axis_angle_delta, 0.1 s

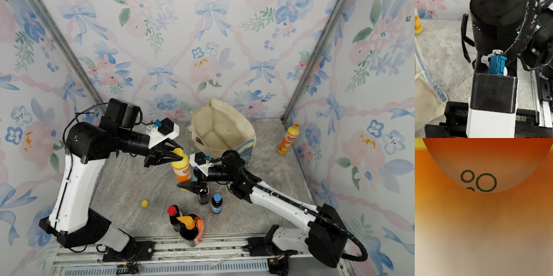R 204 53 328, 6 100 -5, 100 -6 -1, 87. L 205 51 457, 3 -86 -51, -100 -4 2, 31. Camera -90 -32 918, 61 -1 -80, -3 -100 -1

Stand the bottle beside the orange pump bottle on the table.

right rotation: -0.60 -0.52 0.60 0.1; gripper: 4.8
left position: 0.0 0.0 0.0; gripper: 0.0
